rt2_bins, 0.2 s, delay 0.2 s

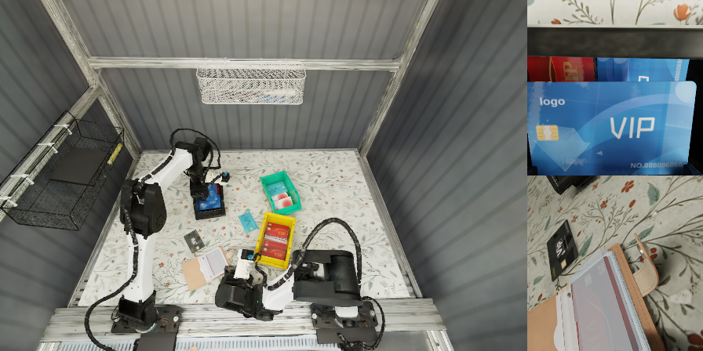R 142 68 37, 73 47 -50, 8 -78 -61, 0. L 447 184 86, 8 1 -100, -99 -13 -8, 84. Camera -131 -49 871, 64 -2 -77, -2 -100 0

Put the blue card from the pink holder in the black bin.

0 128 128 129 128 128 128 255 128 128 124 129 127 128 52
